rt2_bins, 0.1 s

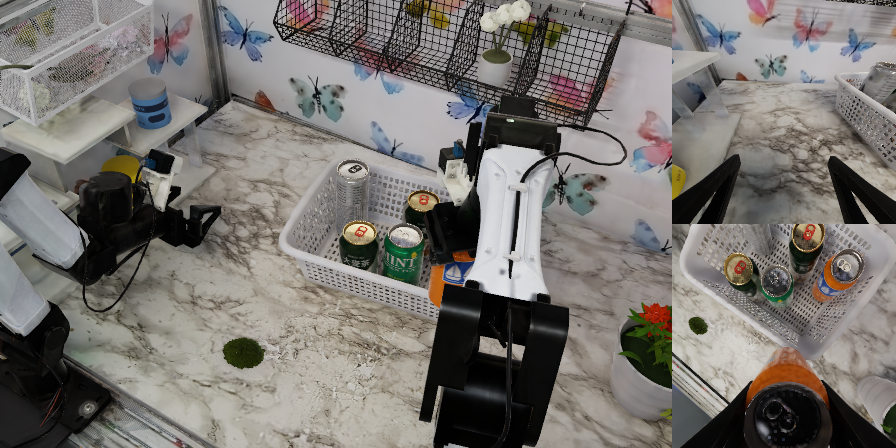R 357 -168 218, 20 26 -94, 70 -71 -4, 65. L 352 303 100, 96 -7 -26, -7 -100 4, 93. Camera -229 -328 823, 62 37 -69, 51 -86 0

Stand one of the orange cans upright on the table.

0 118 124 122 128 128 122 115 128 128 128 128 128 128 0
